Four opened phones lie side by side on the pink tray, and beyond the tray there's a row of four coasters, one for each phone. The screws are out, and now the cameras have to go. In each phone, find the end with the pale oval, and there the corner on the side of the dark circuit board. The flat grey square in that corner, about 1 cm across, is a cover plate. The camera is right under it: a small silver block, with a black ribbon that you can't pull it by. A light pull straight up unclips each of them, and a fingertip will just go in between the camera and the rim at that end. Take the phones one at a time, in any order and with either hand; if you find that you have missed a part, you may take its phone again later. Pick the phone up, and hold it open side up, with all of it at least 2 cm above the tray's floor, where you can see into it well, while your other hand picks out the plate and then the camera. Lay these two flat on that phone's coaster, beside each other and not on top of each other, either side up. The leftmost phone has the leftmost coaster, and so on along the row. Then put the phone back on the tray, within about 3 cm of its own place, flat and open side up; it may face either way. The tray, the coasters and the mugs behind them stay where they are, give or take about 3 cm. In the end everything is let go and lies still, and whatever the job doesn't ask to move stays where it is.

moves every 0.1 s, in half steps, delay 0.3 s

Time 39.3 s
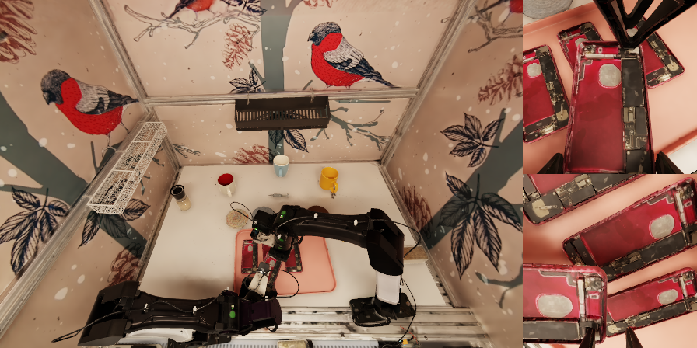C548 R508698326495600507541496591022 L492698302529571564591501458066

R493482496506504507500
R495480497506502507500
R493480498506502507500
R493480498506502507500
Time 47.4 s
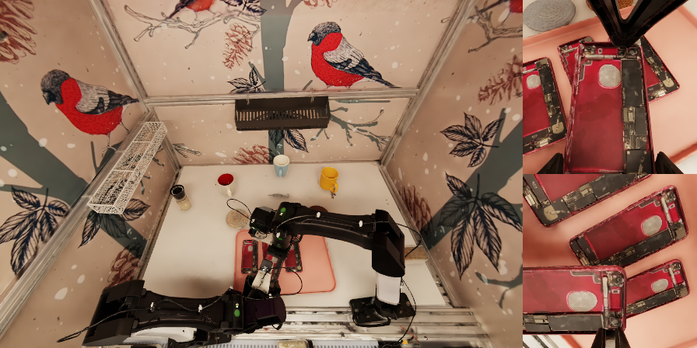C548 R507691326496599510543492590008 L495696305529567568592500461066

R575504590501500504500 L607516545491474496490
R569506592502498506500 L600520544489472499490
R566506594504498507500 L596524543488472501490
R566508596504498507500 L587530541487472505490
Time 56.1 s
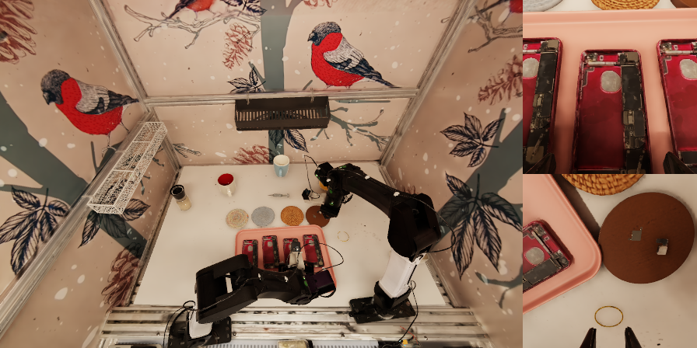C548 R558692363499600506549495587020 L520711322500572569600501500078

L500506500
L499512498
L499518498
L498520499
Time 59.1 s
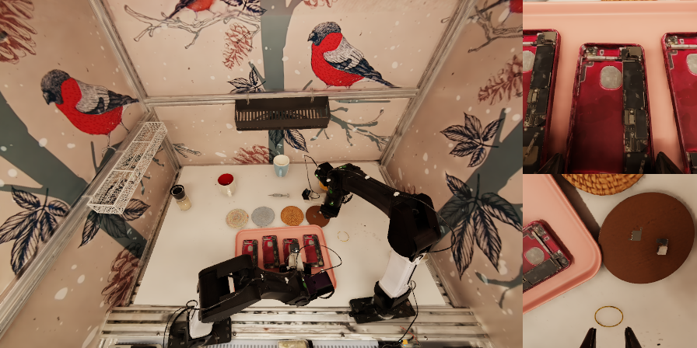C548 R558693363499600506549496587020 L520713321500573569600499500066

R392492443503502505500 L438440460508532498490
R388488442506506507500 L437452450508538498490
R386488445506508509500 L441460449510540497490
R383488448506508509500 L446462450510540497490
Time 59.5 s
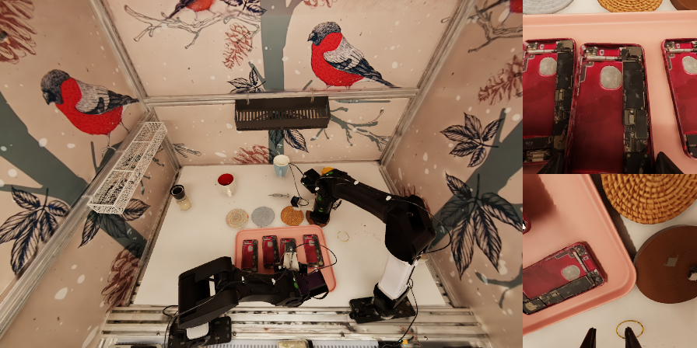C548 R545693355498600505542496591020 L514706318505574567600499494066

R381490448507508511500 L453462454509538496490
R381492446505508511500 L456462458509536496490
R398498442505510511500 L465468468510528497490
R411500443504510509500 L471474475508522500490
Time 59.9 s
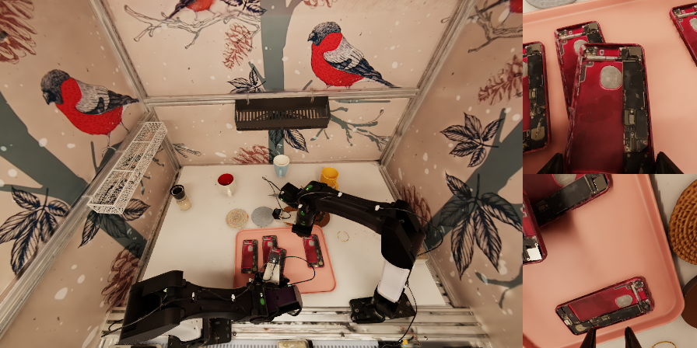C548 R526693343496600507538495592020 L499703308517574565597501474066

R438504454504512509500 L487480489507512502490
R454504465504512507500 L498484499506506500490
R470502481504512507500 L505484505508502498490
R482506486503510503500 L508482506507502496490
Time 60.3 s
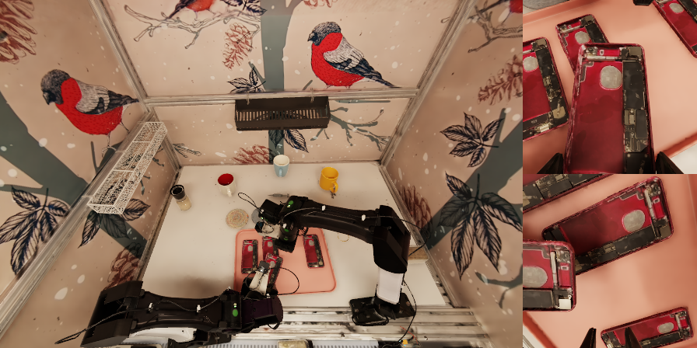C548 R511694331494600508537495593020 L492700302528573562591500460066

R490506494502508501500 L510480508507500494490
R492502502502506501500 L512478507507500494490
R495500505502506501500 L512480507507500494490
R496500507502504501500 L512480507507500494490
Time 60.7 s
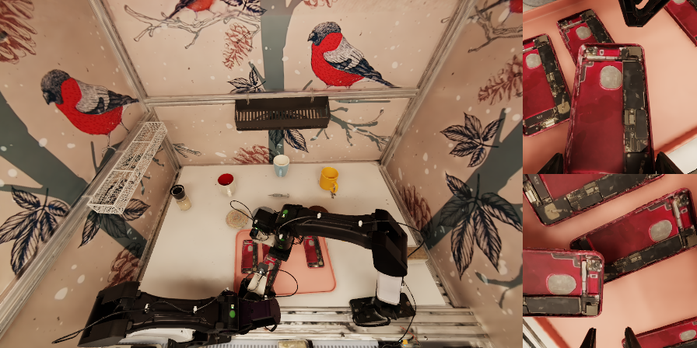C548 R507695326492599508539496592020 L490701301527574562591502458066

R496500507 L512482507507498494490
R496500507 L510482506504498493490
R498500507 L510486506503498495490
R498500507 L507490502
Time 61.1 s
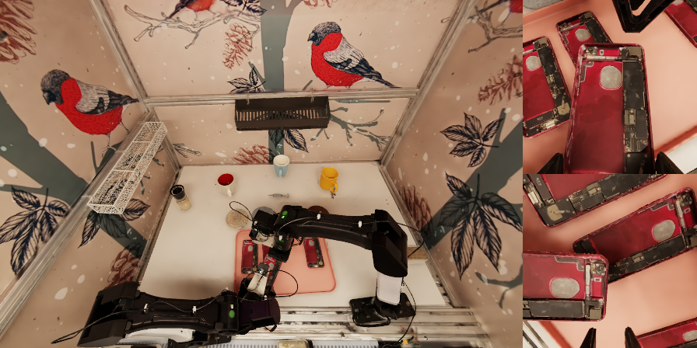C548 R507695325492599508540496592020 L490700302528573562590502457066

R499500504 L502496501
hold
L498504501
L498504501
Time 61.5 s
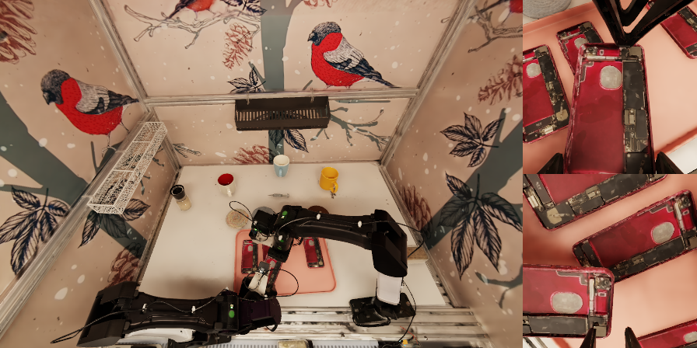C548 R506695326491599508541496591020 L492698302529571564590501457066

L498504501
L498504499
L499504498
hold
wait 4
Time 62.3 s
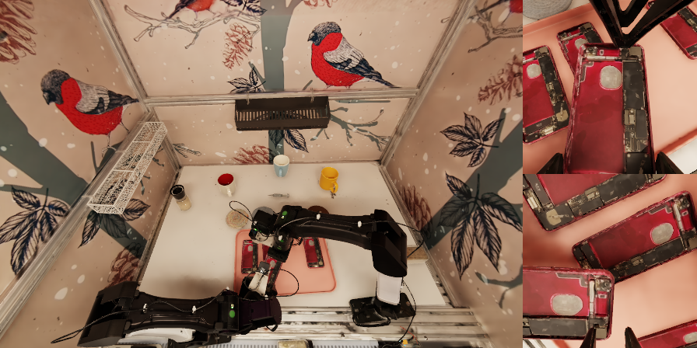C548 R506695326491599509541496591020 L492698302529571564590501457066

R500502494500504500500
R499504488500508500500
R499504488500510500500
R500506484500506500500
R500504484
R500502485
R499498490
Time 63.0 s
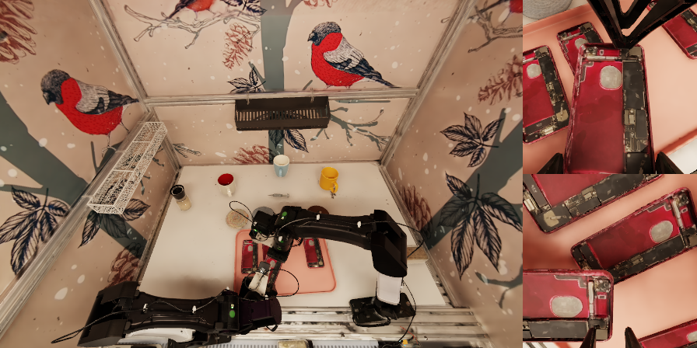C548 R506695326492599509544495590020 L492698302529571564590501457066

R498496492
R500496494
R500496494
R500494494
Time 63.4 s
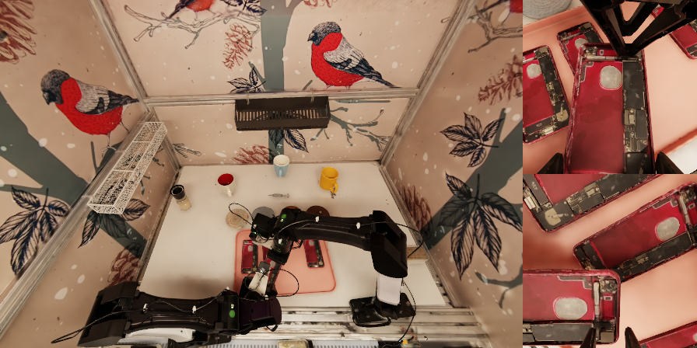C548 R506697324492599509545495589020 L492698302529571564590501457066

R499492496
R499492498
R500492500
R500492500
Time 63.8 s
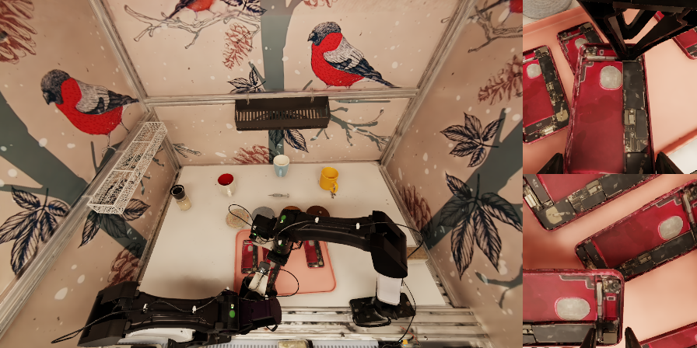C548 R506697324493599509545495589020 L492698302529571564590501457066

R498494501
R500496500
hold
hold
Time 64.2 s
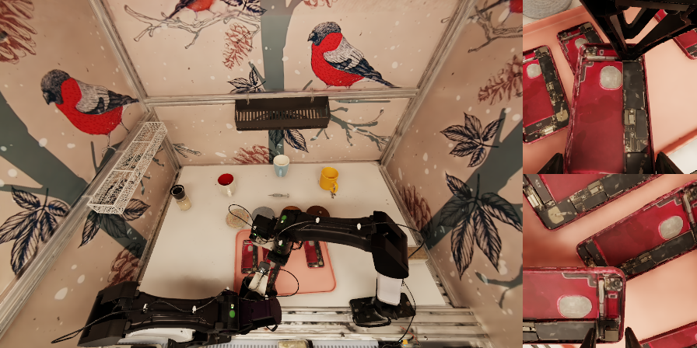C548 R506696323492599509545495589020 L492698302529571564591501458066

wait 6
R500500500500500500489
R500500500500500500489
R500502500500500500494
hold
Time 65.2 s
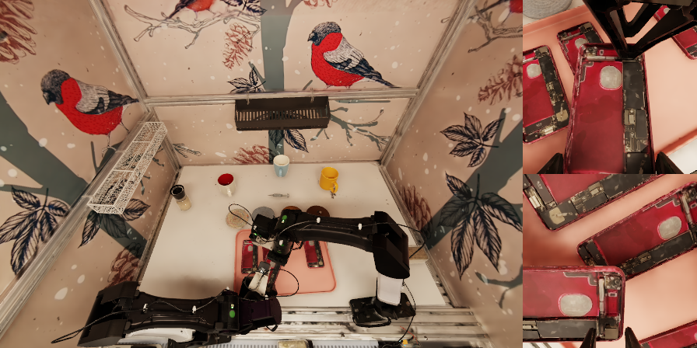C548 R506696323492599509545495589018 L492698302529571564591501458066

R500510500499500496500
R500514500
R500514500
R500514500
R500514500
R500512500
R500512500
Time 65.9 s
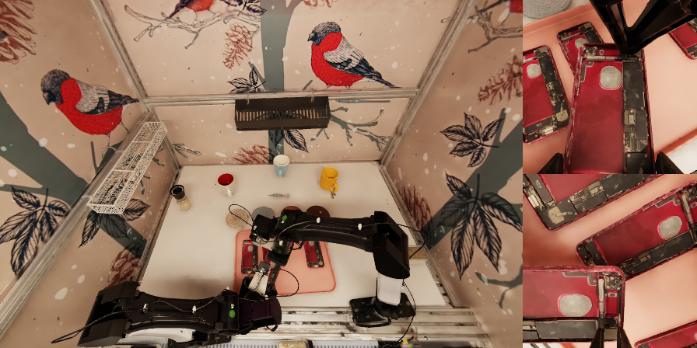C548 R506696323492599509545495589010 L492698302529571564591501458066

R500512500
R500512500
R502512499
R500510500
R500506500
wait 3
